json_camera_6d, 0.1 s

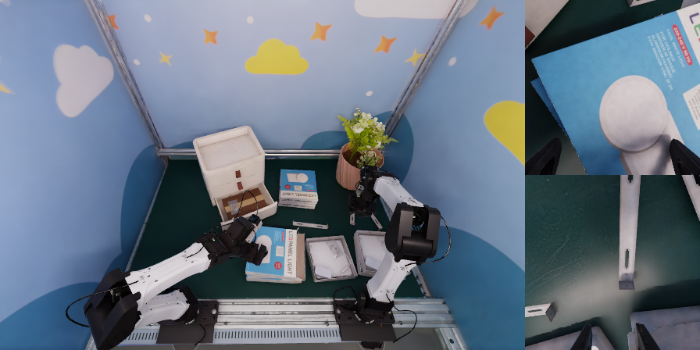R 401 169 931, -3 63 78, 95 26 -17, 35. L -27 270 803, 47 28 84, 81 24 -53, 92. Camera 897, 1 -65 -76
{"right": {"position": [0.401, 0.169, 0.931], "rotation": [0.304, -0.737, 0.603, 0.952, 0.255, -0.168], "gripper": 0.035}, "left": {"position": [-0.027, 0.270, 0.803], "rotation": [0.348, -0.930, 0.114, 0.811, 0.238, -0.535], "gripper": 0.092}}

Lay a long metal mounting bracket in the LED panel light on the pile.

{"right": {"position": [0.407, 0.186, 0.938], "rotation": [0.313, -0.711, 0.630, 0.950, 0.248, -0.191], "gripper": 0.036}, "left": {"position": [-0.045, 0.292, 0.813], "rotation": [0.388, -0.903, 0.186, 0.834, 0.258, -0.488], "gripper": 0.093}}
